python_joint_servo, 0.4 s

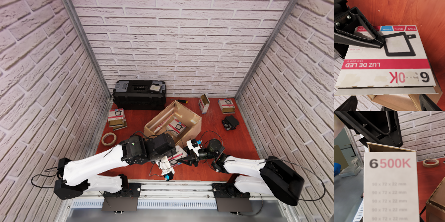R joints 45 71 15 54 -52 10, 124 -1 205, -11 99 -1, 97 10 -21, 37. L joints -70 66 74 -66 -13 95, 128 59 263, 38 -42 -82, -20 83 -52, 77. Camera -128 71 893, 63 -1 -78, 0 -100 2
right.servo_j([0.786, 1.240, 0.265, 0.948, -0.908, 0.182])
right.gripper.move(0.037)
left.servo_j([-1.224, 1.151, 1.291, -1.146, -0.232, 1.661])
left.gripper.move(0.077)

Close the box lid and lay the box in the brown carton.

right.servo_j([0.784, 1.244, 0.263, 0.956, -0.909, 0.184])
right.gripper.move(0.035)
left.servo_j([-1.254, 1.148, 1.264, -1.110, -0.236, 1.628])
